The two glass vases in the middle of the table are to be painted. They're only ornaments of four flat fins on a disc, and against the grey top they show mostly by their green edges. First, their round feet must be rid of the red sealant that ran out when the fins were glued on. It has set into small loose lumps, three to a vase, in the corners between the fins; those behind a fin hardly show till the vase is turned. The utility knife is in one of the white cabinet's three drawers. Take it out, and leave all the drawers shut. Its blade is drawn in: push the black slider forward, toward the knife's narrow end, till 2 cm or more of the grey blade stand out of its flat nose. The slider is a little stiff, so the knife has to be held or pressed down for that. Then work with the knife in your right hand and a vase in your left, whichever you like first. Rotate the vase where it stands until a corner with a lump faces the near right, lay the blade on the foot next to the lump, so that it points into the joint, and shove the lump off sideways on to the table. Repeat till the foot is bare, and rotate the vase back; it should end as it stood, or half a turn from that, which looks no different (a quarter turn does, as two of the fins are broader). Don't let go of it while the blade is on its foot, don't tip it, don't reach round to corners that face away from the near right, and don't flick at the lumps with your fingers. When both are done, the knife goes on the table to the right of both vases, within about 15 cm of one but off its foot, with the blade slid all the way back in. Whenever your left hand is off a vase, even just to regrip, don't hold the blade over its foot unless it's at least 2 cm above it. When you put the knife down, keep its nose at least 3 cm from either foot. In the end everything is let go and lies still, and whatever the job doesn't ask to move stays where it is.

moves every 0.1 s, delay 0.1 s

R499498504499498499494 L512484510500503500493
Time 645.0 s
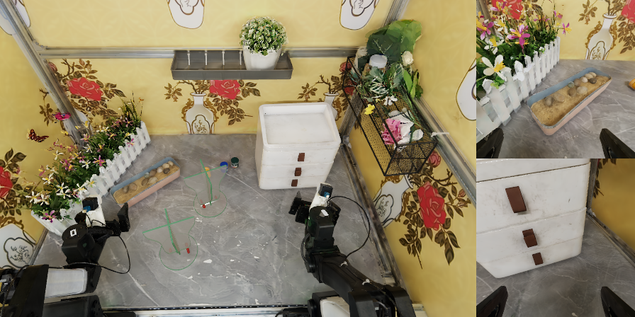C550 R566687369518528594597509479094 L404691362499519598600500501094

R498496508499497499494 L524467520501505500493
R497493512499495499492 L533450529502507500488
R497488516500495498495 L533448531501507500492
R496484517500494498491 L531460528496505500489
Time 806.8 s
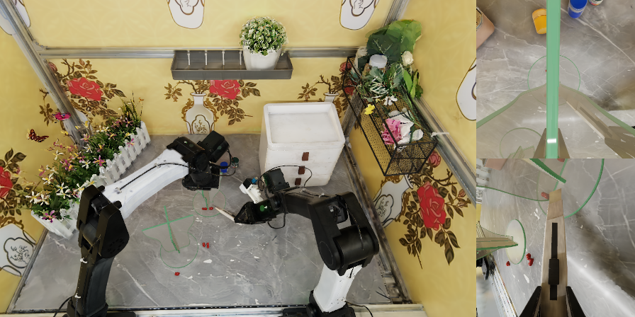C550 R505708358426567502562567540025 L479685376500595530600501495005

L501502500
L501502500
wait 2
R498499498
R497499496
R496499492500498500490
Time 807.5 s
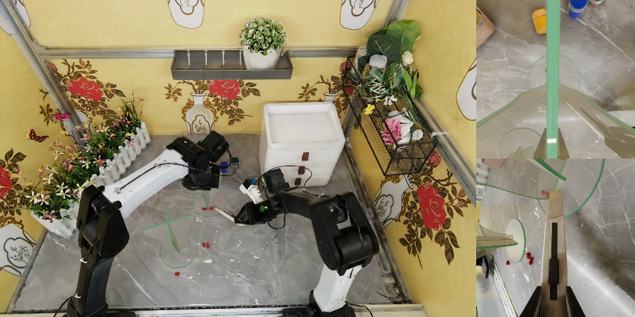C550 R505708357426567502562567540025 L479685376500595530600501495005

R496500489
R497500486499498500490
R499500483
R499500481499498500490
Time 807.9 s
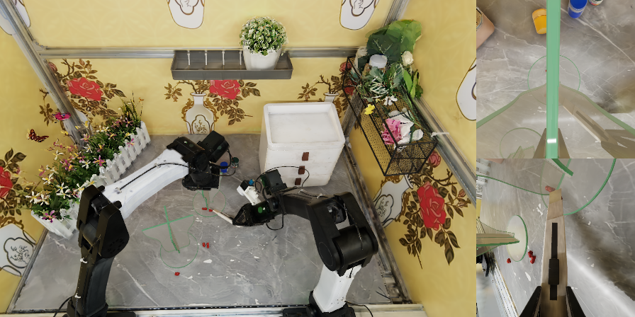C550 R504709356426567500561567541025 L479685376500595530600501495005

R499499479499498500490
R498500479499497500490
R498500479499497500490
R498501480499497500490
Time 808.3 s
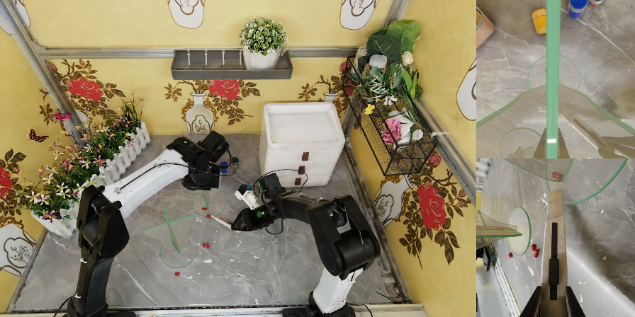C550 R503709351426567497560568543025 L479685376500595530600501495005

R499501480498497499490
R499501480
R499501479499498499490
R505496479500499500490
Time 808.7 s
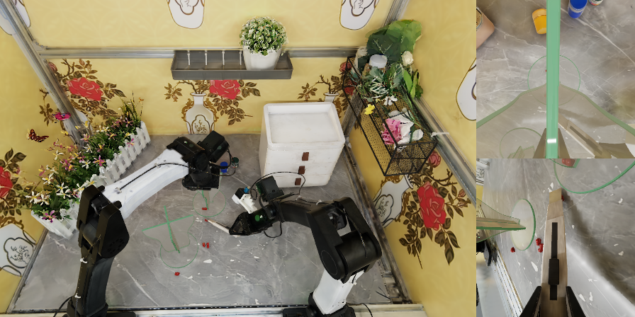C550 R501709347426567493558568544025 L479685376500595530600501495005

R510490482503502501490
R518486493505506502490
R521486501505508502490
R519491507503508501490
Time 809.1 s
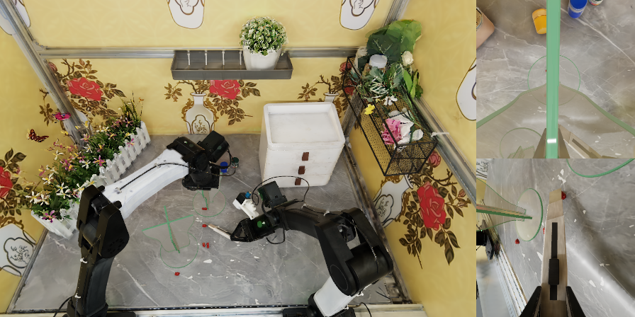C550 R503706342425566495557568546025 L479685376500595530600501495005

R517495508502508500490
R514498505501506500490
R514497504501506500490
R513498504501506500490
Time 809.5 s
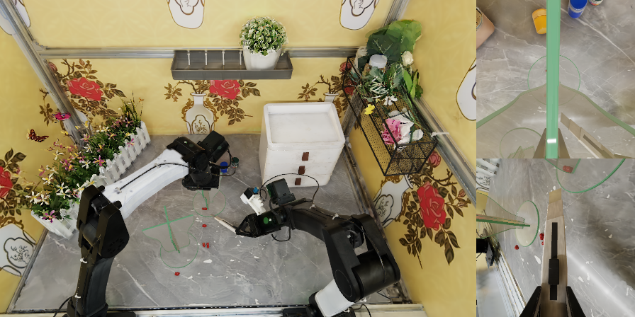C550 R507704346425566502559567545025 L479685376500595530600501495005

R512497503501505500490
R511498503501505500490
R511498503501505500490
R510497503501505500490
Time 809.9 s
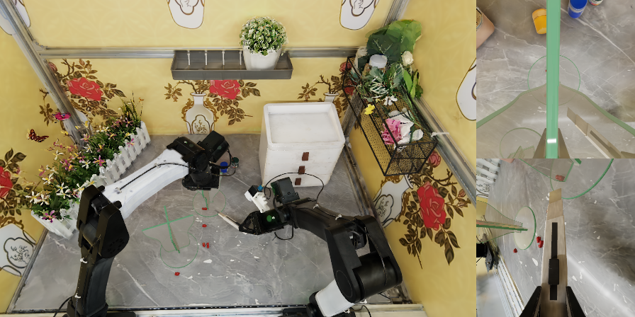C550 R509703348425565506561567543025 L479685376500595530600501495005

R508498501501504500490
R506498500501503500490
R505499499
R505499499
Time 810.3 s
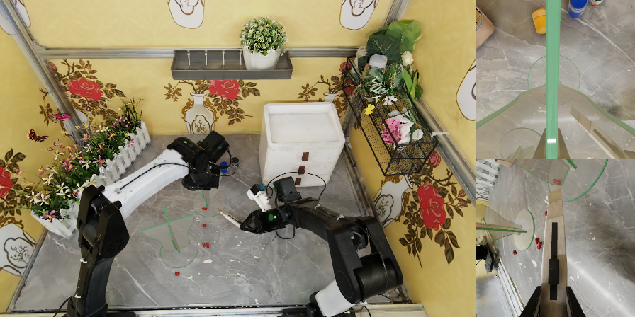C550 R510703349425565507561567542025 L479685376500595530600501495005

R505499499
R505499499
R505500499
R503501499
R502501500
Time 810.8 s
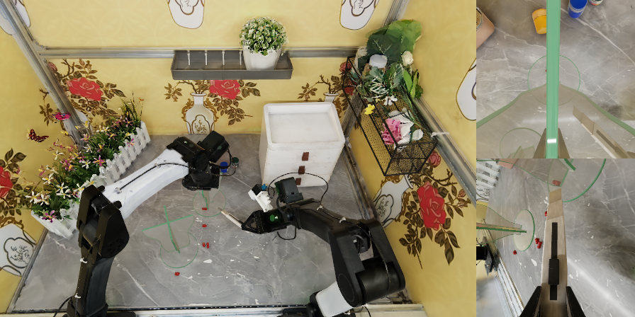C550 R511702349424565508562566542025 L479685376500595530600501495005

hold
hold
hold
L500502500499500500540
L500502500499500500540
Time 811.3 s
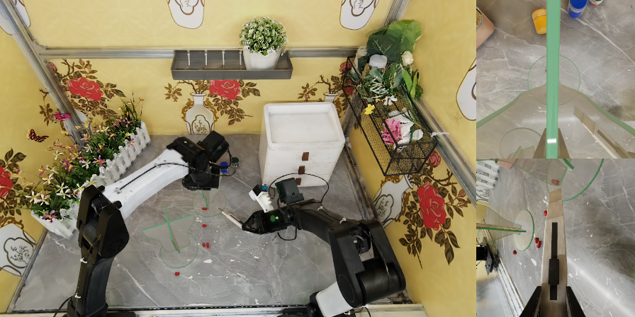C550 R511702349425565509562567541025 L479685376500595530600501495005

L498501498498500501527
L495496493497500502500
L495494493
L496494494
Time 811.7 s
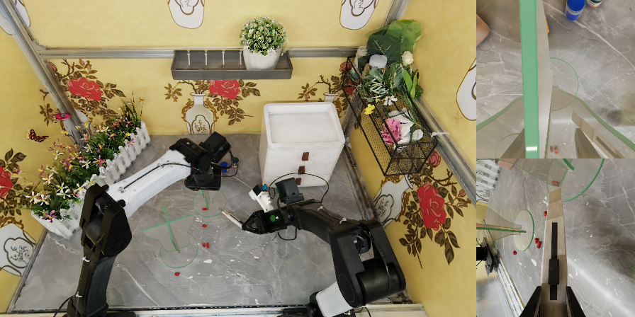C550 R511702349424565509562567541025 L480687378501595531600501495044

L497481494501501498500
L497470492504501496500
L498458492507501493500
L498446492509501491500
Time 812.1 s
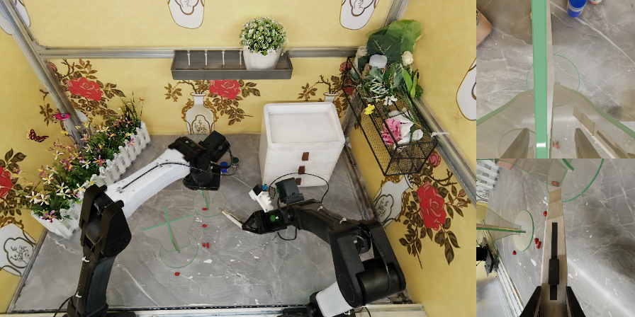C550 R512702349425565509562566541025 L479685377501595530600500495044

L497449493509508492500
L497458494508514494500
L496472499507527498500
L495482503506537500500
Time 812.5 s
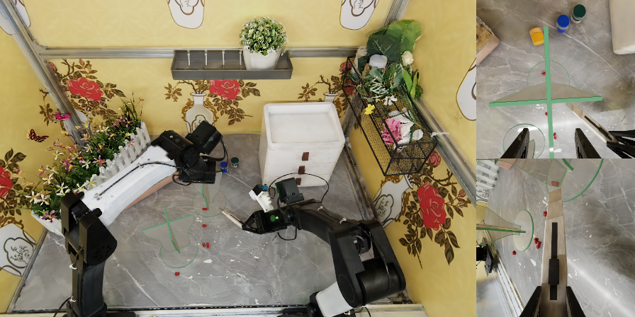C550 R512703349425565509562566541025 L479672375510592537599494488044

L494488508506544502500
L495489509507548501500
L499488507508551501500
L500489505509552500500
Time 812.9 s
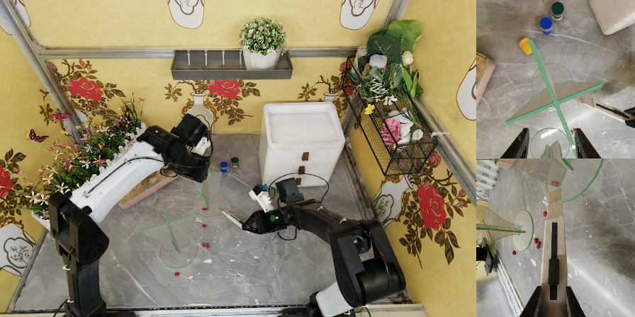C550 R512703349425565509562566541025 L475671378520592532588497453044

L501490505509553500500
L501492505510553499500
L502496506510554499500
L501504504508554500500
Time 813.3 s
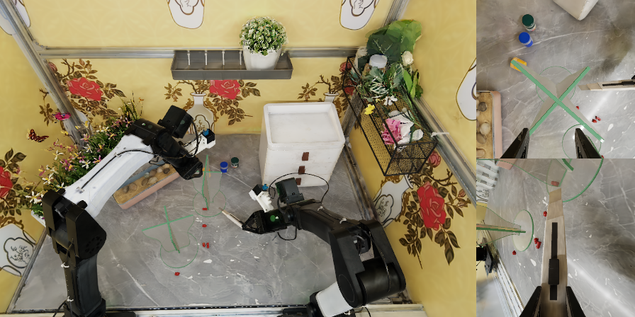C550 R512703349425565509562566541025 L473668380533591526558502419044

L502508502507549500500
L502507500506543500500
L502504496504534499500
L503500496504527498500
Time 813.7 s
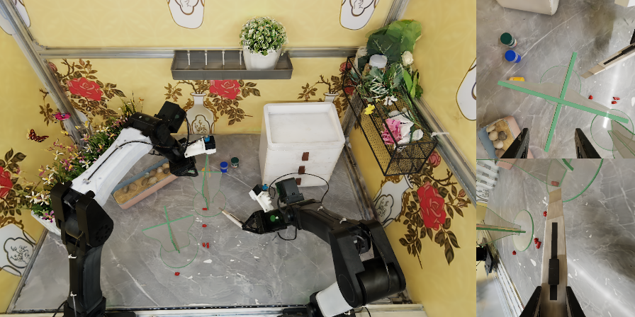C550 R512703349425565509562566541025 L472671383539591516523507403044

L502500496502520498500
L502500496501514498500
L503500498500510497500
L503500497499506497500
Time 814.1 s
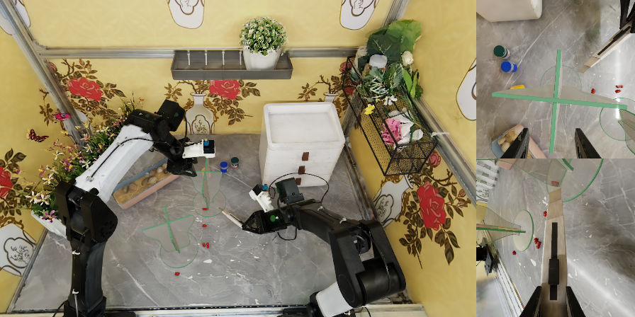C550 R512703349425565509562566541025 L472671383542590510502510401044

L503499498499504497500
L503499499499503497500
L503499499499503497500
L502500500500502498500
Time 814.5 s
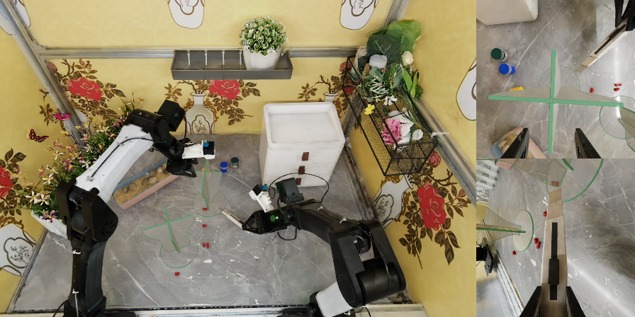C550 R512703349425565509562566541025 L472671382543590509499510401044

hold
hold
hold
hold
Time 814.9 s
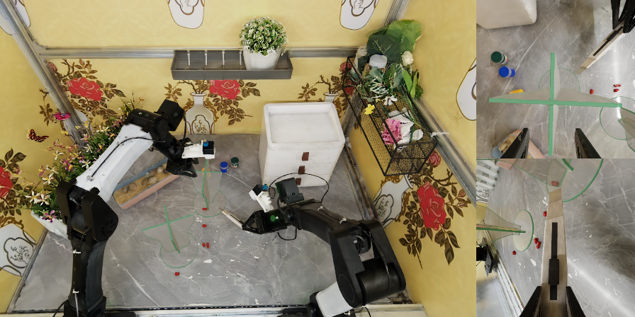C550 R512703349425565509562566541025 L472671382544589508497510401044

L501510500498500501500
L502519501496500502500
L502519501496500502500
L502522501495500502500
L502521500495501502500
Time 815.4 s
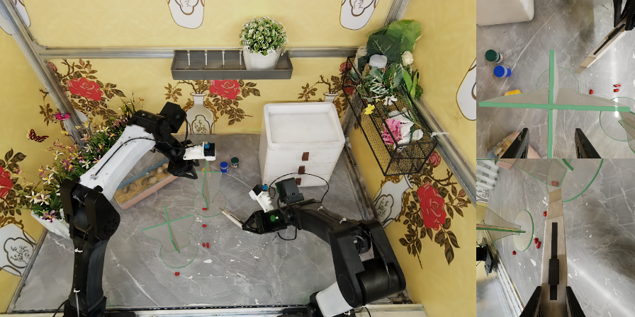C550 R512703349425565509562566541025 L472674382543590506497508400044

L503519500495501502500
L502515500497501502500
L502512499497500502500
L502508499
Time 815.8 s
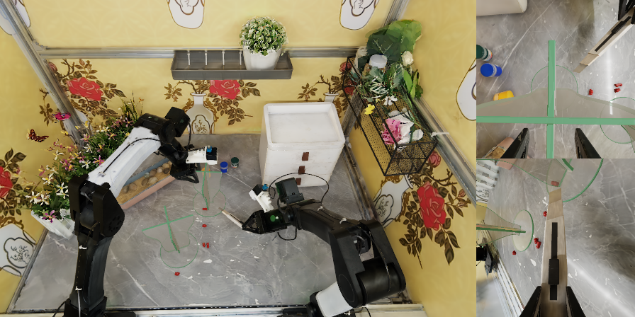C550 R512703349425565509562566541025 L473680383542591501496502400044

L502509499498500501500
L502512499497500502500
L502514499497501502500
L502514499496501502500
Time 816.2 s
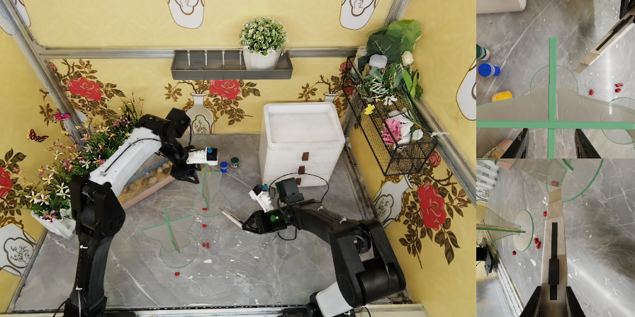C550 R512703349425565509562566541025 L473682383541591499496501400044

L501509499
L501504498
L502499498
L502498498
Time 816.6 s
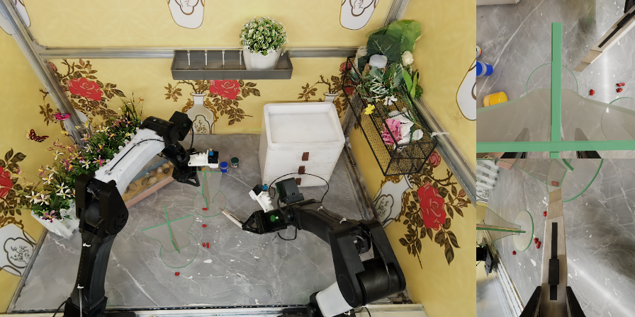C550 R512703349425565509562566541025 L473686383540592497496498400044

L502497498
L501498498
L501499498
hold
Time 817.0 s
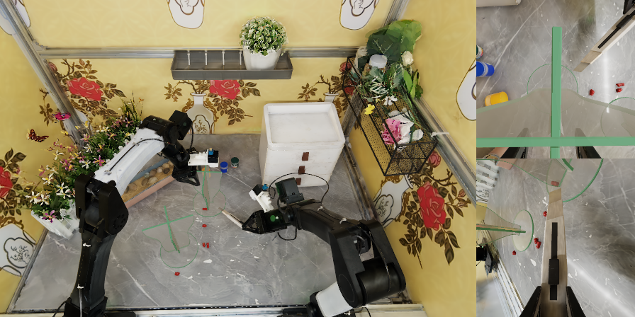C550 R512703349425565509562566541025 L473685383540592497496499400044

hold
L500501499500500500460
L500501500500500500460
L500501500500500500477
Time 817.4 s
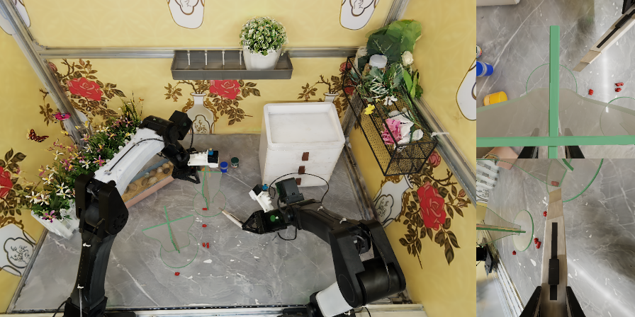C550 R512703349425565509562566541025 L473685383540592497496498400014

hold
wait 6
R503492494501500499490 L500496500
R506483488503501499490 L501492500
R501480483509502496490 L501487500501500499496
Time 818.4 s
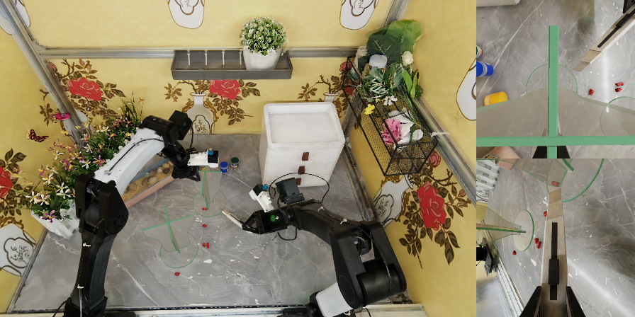C550 R512701349425565510562566542025 L473685383540592497496499400005

R496484480514503493490 L502482500
R491500480516504490490 L501483499501497498496
R488512483517506490490 L502483499501494498496
R489525491518508490490 L502484498502486498496
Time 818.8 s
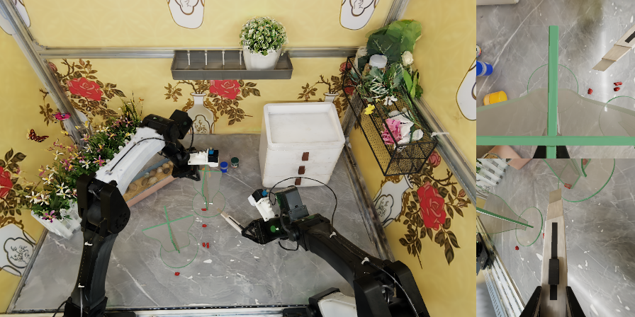C550 R511697340428566520565555553025 L473684383539592496496497400005

R491528498519510491490 L502485497502482498496
R493520507518510494490 L501485497503481499496
R496505516515510498490 L501484498503478499496
R496491522513509501490 L500485498503474500496
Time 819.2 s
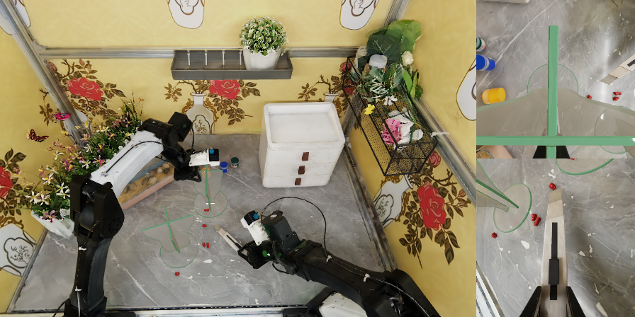C550 R509708332435571527570542557025 L474685382541591500507497400005

R495486521510507503490 L499485498503470500496
R495489514507505502490 L499485499502468500496
R496492511505503502490 L498485500502467500496
R496493509504503502490 L497485501502466501496
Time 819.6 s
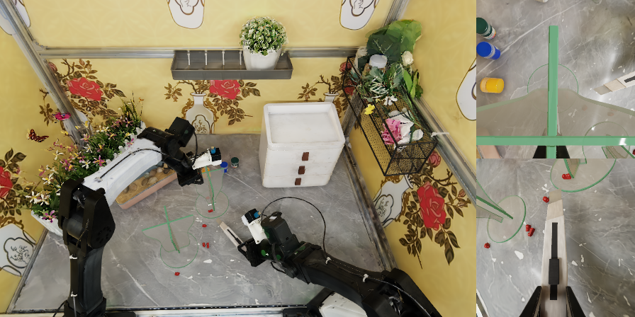C550 R509707336437569536573537557025 L476685380540591511532497405005

R497494507503502501490 L496486501502465501496
R498496505 L495486501502465501496
R498498503 L494486501502465501496
R499498502 L493486501502464501496
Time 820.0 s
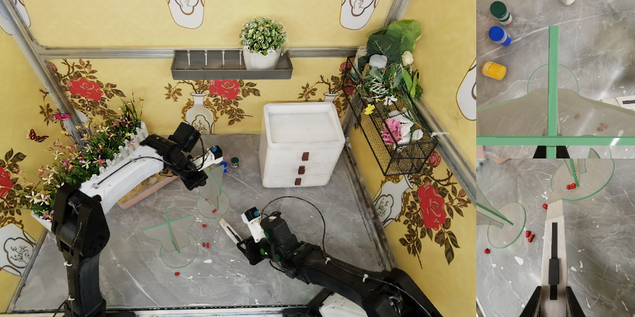C550 R508706337437567539574536556025 L477685379534592521556497418005

R499498501 L493487501502464501496
R499498501 L492487502503464501496
R498498501 L491488502503464501496
R498498501 L491488501503464501496
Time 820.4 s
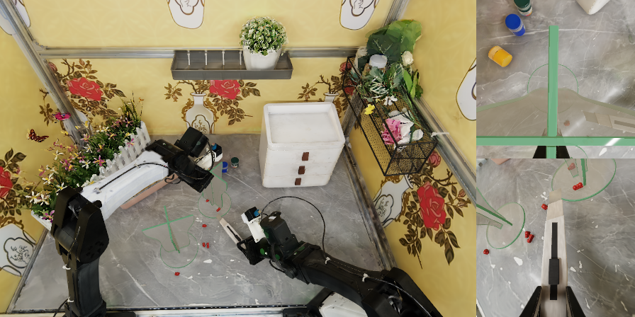C550 R508706337437567540574536556025 L480684378527592529577497436005

R499498501 L490488501502464502496
L490488501502464502496
L490488502502464502496
L493489505503464502496
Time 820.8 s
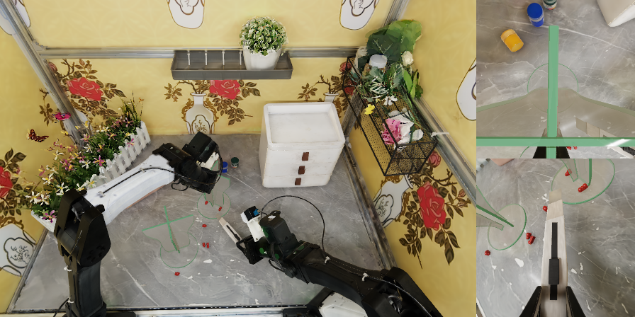C550 R508706338437567540574536556025 L480684376519592534591497458005

L495489508504464502496
L494490508505464502496
L492490507505467503496
L490490506504470504496
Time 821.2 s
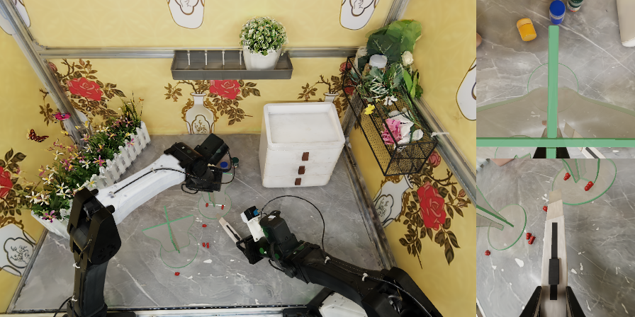C550 R508706338437567540574536556025 L483684376507593536599497489005

L488490506504477504496
L486490506504484504496
L485490505505490504496
L487490505505493504496
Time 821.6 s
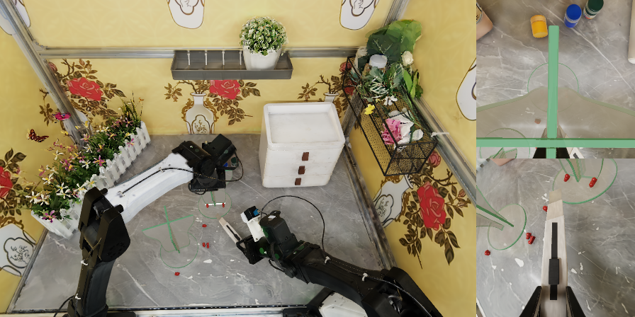C550 R508706338437567540574536556025 L483684376501593536600497506005

L488490505505495505496
L488490505505495505496
L490490506505496504496
L494490507505498502496
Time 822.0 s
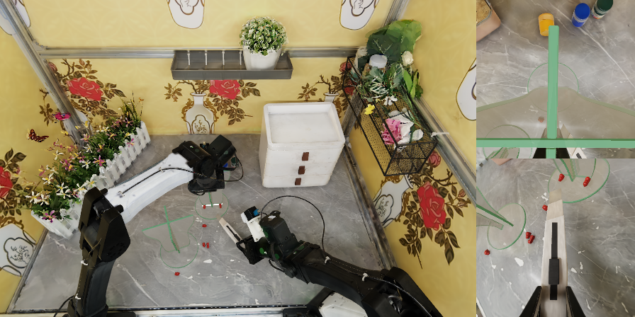C550 R508706337437567539574536556025 L481684375496593536599500511005

L498490508505499500496
L502490508505500499496
L504490508505500498496
L504491507504500498496
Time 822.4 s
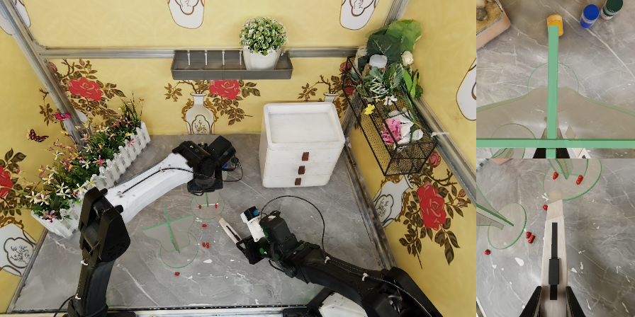C550 R508706337437567539574537556025 L479684375493593537599503512005

L504494505503500498496
L504496504
L503498502
L502499502
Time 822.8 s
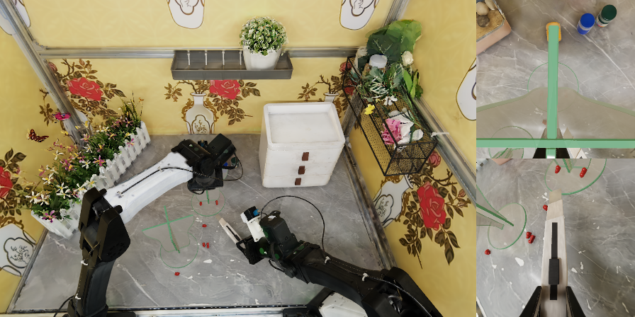C550 R508706337437567539574537556025 L480682376494592539599502512005

hold
hold
hold
hold
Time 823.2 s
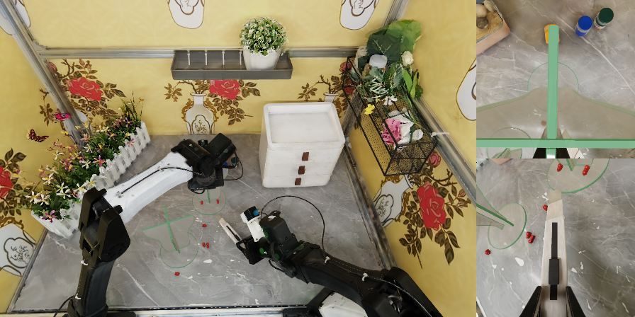C550 R508706337437567539574537556025 L480682377494592540599501512005

hold
R497501506499501500490 L500504499
R495502511498501499490 L500507498
R494504513497501498490 L499510498499501500496
R495504509497501498490 L498510497
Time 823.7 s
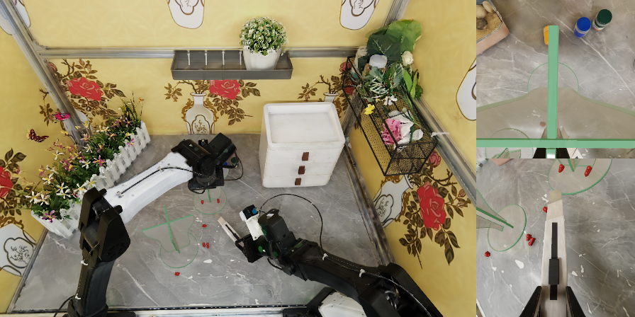C550 R506706339438568539574537556025 L481682377495591540599500512005

R497504508 L498508496
R499505508 L499504497
R499507508497501498490 L499504497
R498506509498502498490 L498505497
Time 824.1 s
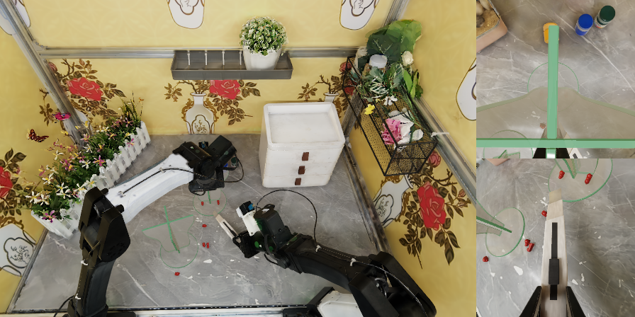C550 R505706341439570537575537555025 L480684377495591540599501512005

R497504510498501499490 L498505496
R499505508 L498504496
R500506505 L498504496
R501505502 L498504496
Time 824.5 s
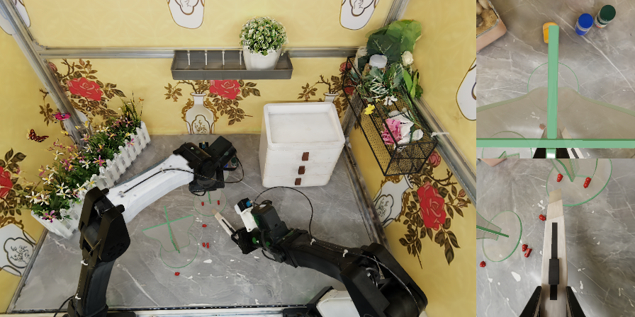C550 R504707344439571537576537554025 L481685377495591540599501512005

R501504501 L498504496
R501503501 L498504496
R501503501 L498504496
R501503501 L498504496
